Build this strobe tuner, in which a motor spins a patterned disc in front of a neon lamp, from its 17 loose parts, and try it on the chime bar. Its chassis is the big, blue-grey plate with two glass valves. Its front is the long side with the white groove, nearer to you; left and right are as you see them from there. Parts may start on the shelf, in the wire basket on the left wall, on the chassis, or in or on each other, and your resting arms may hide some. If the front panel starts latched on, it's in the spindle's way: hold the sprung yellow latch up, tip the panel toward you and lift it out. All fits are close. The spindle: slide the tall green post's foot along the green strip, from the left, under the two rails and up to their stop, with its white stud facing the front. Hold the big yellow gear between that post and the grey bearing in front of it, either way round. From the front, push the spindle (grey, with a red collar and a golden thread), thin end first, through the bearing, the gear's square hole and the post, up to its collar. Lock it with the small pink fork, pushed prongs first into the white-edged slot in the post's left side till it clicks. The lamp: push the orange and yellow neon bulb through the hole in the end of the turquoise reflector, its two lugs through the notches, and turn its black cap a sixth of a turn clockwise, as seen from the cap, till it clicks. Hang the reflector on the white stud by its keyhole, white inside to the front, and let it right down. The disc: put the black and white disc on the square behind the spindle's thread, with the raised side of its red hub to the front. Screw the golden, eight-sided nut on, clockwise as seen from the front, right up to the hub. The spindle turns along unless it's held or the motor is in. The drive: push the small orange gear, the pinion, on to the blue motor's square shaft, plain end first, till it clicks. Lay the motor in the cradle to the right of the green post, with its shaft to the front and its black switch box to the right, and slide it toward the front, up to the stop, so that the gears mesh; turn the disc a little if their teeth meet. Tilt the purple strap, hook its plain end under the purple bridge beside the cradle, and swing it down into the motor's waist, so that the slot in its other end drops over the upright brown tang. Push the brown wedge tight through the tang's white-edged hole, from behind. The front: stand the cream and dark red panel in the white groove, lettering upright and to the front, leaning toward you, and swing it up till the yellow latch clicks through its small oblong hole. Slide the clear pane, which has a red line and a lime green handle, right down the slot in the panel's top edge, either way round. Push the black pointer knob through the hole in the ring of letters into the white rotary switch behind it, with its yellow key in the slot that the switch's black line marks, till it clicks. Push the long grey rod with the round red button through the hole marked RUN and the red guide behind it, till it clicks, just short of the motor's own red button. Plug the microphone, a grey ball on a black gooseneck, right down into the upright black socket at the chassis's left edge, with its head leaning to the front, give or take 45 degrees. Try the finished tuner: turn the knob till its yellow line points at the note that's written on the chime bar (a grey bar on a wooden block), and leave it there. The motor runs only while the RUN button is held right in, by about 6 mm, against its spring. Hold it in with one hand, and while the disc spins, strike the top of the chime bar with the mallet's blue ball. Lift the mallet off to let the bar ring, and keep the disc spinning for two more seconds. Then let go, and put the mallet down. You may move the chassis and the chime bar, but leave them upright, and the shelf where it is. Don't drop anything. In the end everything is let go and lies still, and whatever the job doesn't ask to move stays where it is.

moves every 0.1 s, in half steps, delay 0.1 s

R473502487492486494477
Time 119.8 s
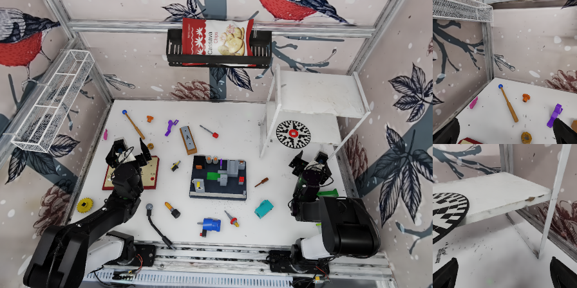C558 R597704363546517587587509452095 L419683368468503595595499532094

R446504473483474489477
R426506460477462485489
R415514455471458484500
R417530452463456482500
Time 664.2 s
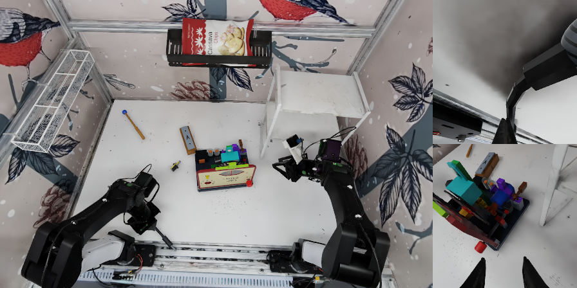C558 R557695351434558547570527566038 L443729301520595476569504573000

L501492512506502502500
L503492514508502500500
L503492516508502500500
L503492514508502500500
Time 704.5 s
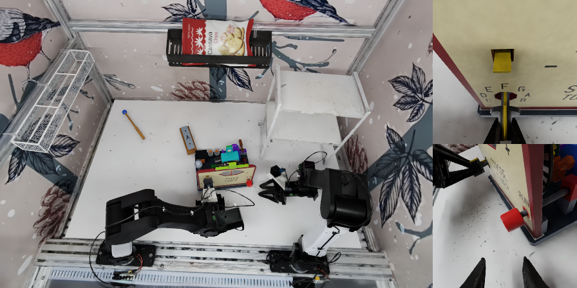C558 R544724336410543513527529592038 L493719336490549587599500511011

L503500516
L503500516
L503500516
L503500516
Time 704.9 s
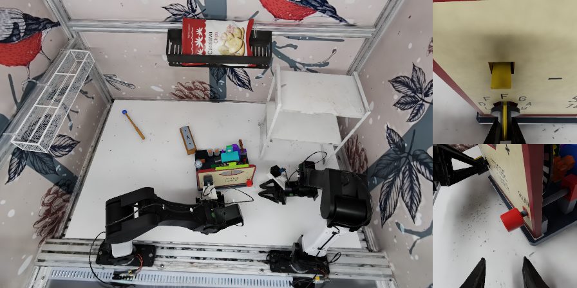C558 R544724336410543513527529592038 L493720339490548587599501511011

L503500518
L501500514
L501500514500500498490
L501500514
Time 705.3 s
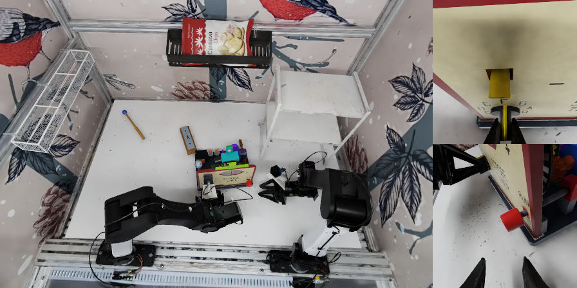C558 R544724336410543513527529592038 L493720339491548587600502510011

L501500514
L501500514
L501500514
L502500508
L504500502
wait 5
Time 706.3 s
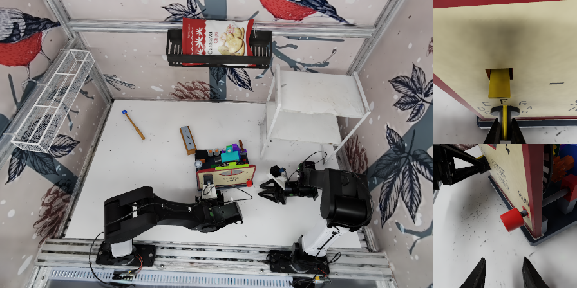C558 R544724336410543513527529592038 L493720339491548587600501510011

hold
hold
hold
hold
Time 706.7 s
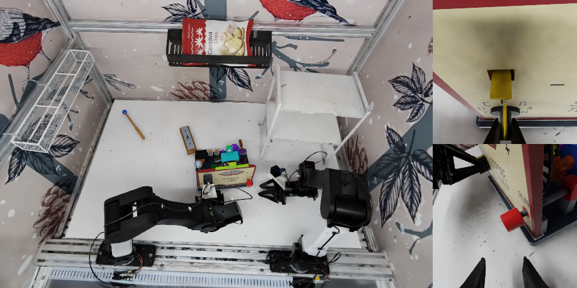C558 R544724336410543513527529592038 L493719339491549587599501510011

hold
hold
hold
L494502500499500512490
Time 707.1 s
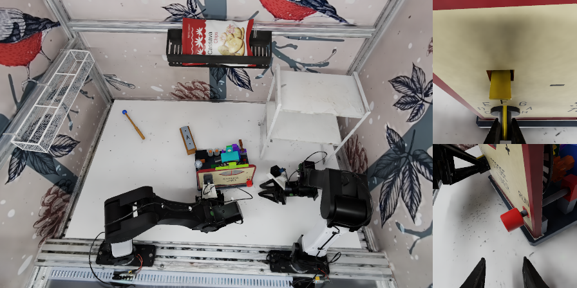C558 R544724336410543513527529592038 L493719339490549587599501511011

L486504499497500522490
L484504497497498522490
L484502497496498528490
L486500499496498536490
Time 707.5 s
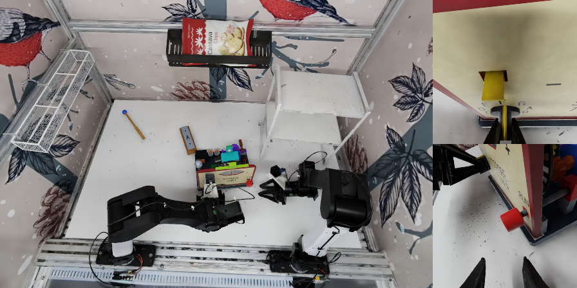C558 R544724336410543513527529592038 L493719339486550586599508511011

L484500499496500544490
L484500499497500546490
L484498499496500544490
L484498499496500544490
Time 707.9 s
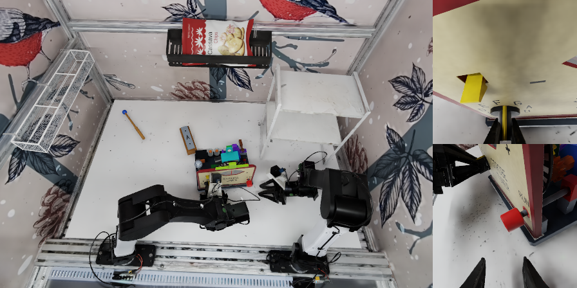C558 R544724336410543513527529592038 L493719339478549584596526511011

L486496499496500544490
L486496499497500546490
L486494499499502546490
L486494499499502546490
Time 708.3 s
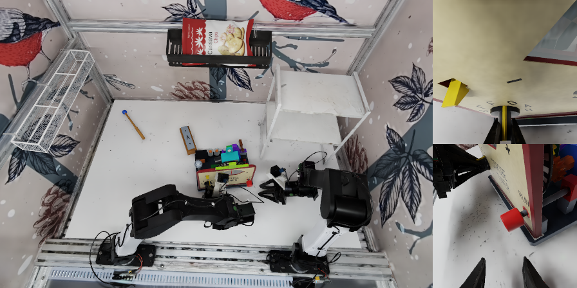C558 R544724336410543513527529592038 L493719339467545583588547509011

L486494499499502546490
L488492501499502546490
L494496500500502534490
L498500502501502522490
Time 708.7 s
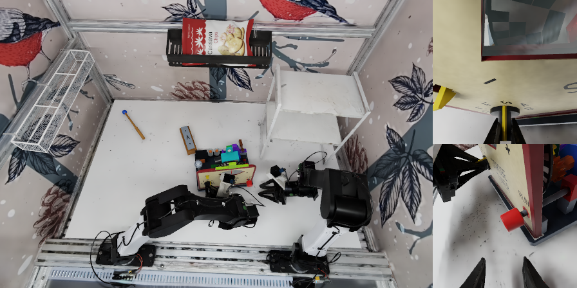C558 R544724336410543513527529592038 L493719339460541582579561508011

L500502502503502512490
L500502502504504508490
L500502502504504506490
L500502502504504506490
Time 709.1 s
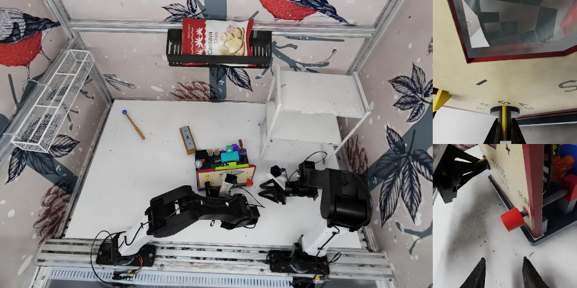C558 R544724336410543513527529592038 L493719339457540581576565508011

L500502502504504506490
L500500502502502502490
L498500502500500500490
L498500502500498498519
L498500502500498498519
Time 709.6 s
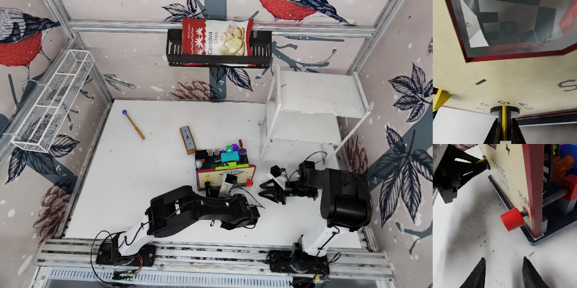C558 R544724336410543513527529592038 L493719339458539582575565508014

L498500500500498498516
L494504492494498504500
L491506488494498504500
L491506488494498504500
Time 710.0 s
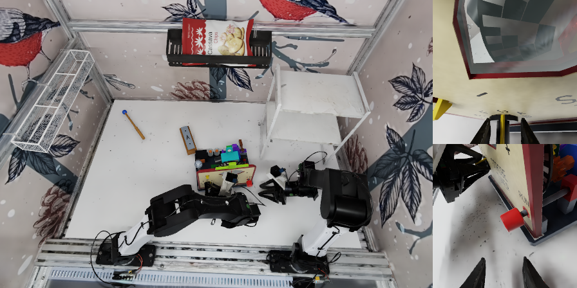C558 R544724336410543513527529592038 L494719341459538583577563510030

L497500476492500504500
L502494466492500504500
L510490457492500504500
L513488453494498502500
